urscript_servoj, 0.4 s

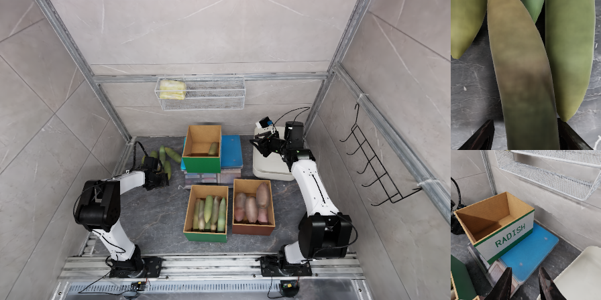R joints 0 86 78 -22 -42 -22, 425 -193 324, 64 67 -37, 72 -69 0, 30. L joints -3 105 57 -21 -3 -16, 390 287 20, 36 2 -93, 21 -97 6, 68. Camera -109 -72 913, 63 1 -78, -1 -100 -2
servoj([0.0013, 1.4958, 1.3607, -0.3870, -0.7289, -0.3771]) # right
rq_move(173) # right
servoj([-0.0595, 1.8343, 1.0010, -0.3724, -0.0447, -0.2766]) # left
rq_move(71) # left

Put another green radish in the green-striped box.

servoj([-0.0609, 1.8354, 1.0072, -0.3769, -0.0455, -0.2773]) # left
rq_move(184) # left
